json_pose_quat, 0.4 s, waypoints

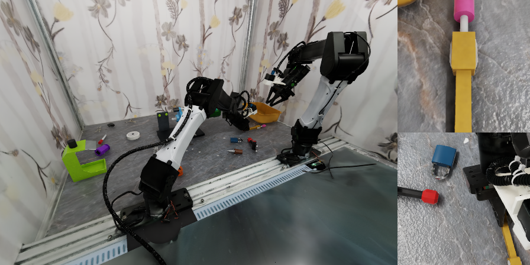R 205 -302 186, 19 58 -79, 96 -28 3, 32. L 288 -261 13, -4 -74 -68, -100 7 -2, 9. Camera -328 326 430, 80 -37 -48, -42 -91 0
{"right": {"position": [0.205, -0.302, 0.186], "rotation": [0.183, -0.754, -0.572, -0.266], "gripper": 0.032}, "left": {"position": [0.288, -0.261, 0.013], "rotation": [0.290, 0.621, -0.673, 0.279], "gripper": 0.009}}

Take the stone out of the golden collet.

{"right": {"rotation": [0.184, -0.754, -0.572, -0.266]}, "left": {"position": [0.285, -0.242, 0.046], "rotation": [0.267, 0.607, -0.683, 0.308], "gripper": 0.000}}
